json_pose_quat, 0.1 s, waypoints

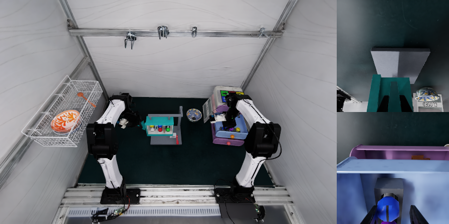R 372 -317 133, 1 -1 -100, 99 -11 1, 40. L 364 228 144, -1 -42 -91, 100 0 -1, 10. Camera -125 64 865, 64 -2 -76, -1 -100 1
{"right": {"position": [0.372, -0.317, 0.133], "rotation": [0.007, 0.745, 0.668, -0.001], "gripper": 0.040}, "left": {"position": [0.364, 0.228, 0.144], "rotation": [0.147, 0.688, 0.693, -0.156], "gripper": 0.010}}

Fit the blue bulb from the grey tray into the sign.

{"right": {"position": [0.367, -0.316, 0.124], "rotation": [0.001, 0.743, 0.670, -0.007]}, "left": {"rotation": [0.145, 0.691, 0.690, -0.159], "gripper": 0.000}}
